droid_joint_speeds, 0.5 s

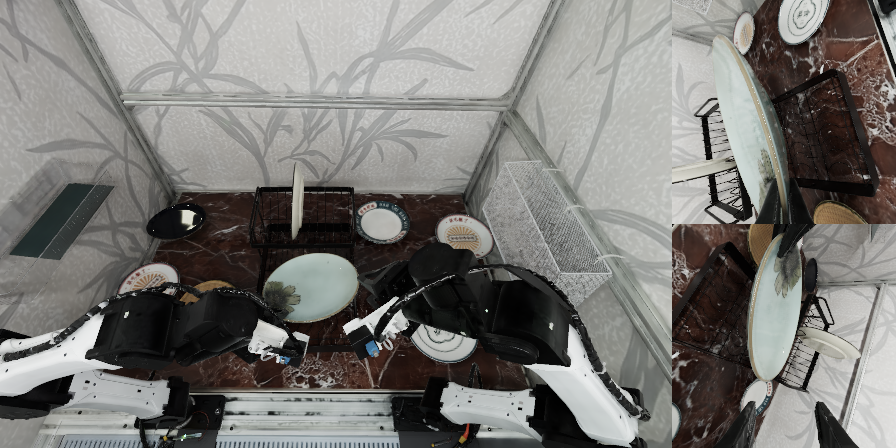R joints 62 58 96 -76 9 -77, 129 -120 396, 51 62 -60, 46 39 80, 42. L joints -82 65 83 -65 -24 43, 109 39 323, 50 -55 -67, -70 20 -69, 6. Camera -128 -59 883, 64 0 -77, 1 -100 1

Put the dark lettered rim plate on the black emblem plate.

[-1.23, -0.32, -1.00, 0.68, -0.50, -0.73, 0.63, 0.74, 0.03, 0.57, -0.04, 0.28, -0.52, 1.00]
